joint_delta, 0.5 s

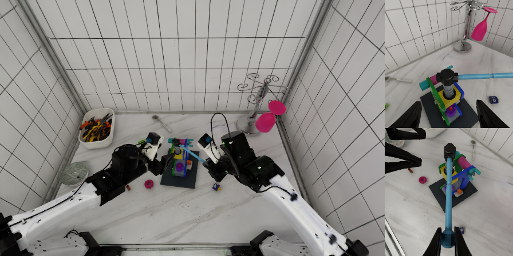R joints 30 64 65 -47 -12 -13, 251 -115 258, 48 53 -70, 75 -67 1, 16. L joints -42 69 46 3 -2 0, 305 39 257, 72 -61 -33, -65 -76 -2, 67. Camera -126 -65 893, 65 0 -76, 0 -100 -1

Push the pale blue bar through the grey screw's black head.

R512527513518502509484 L500500500500500500501
